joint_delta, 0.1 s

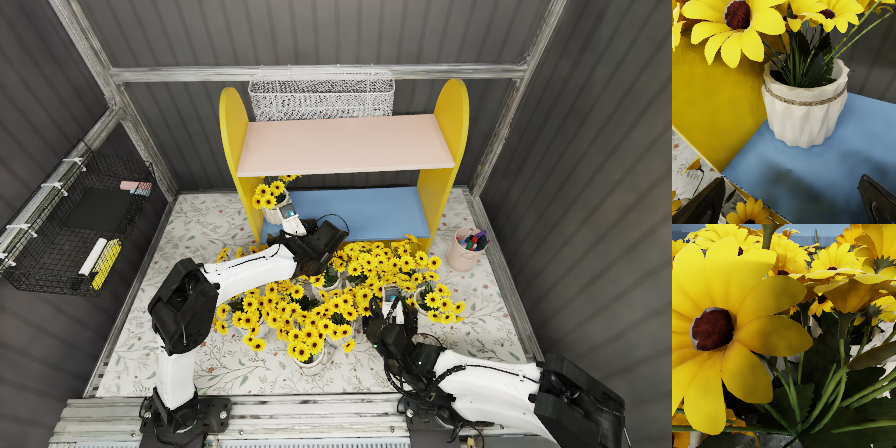R joints 54 56 9 10 48 28, 232 -179 94, 90 3 -43, 4 -100 1, 90. L joints -47 116 86 -30 -68 -56, 418 84 189, 81 49 -32, 51 -86 -2, 91. Camera -123 -58 879, 63 0 -78, -1 -100 -2

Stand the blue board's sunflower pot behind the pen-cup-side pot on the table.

R497529487541494498482 L500500500500499500501
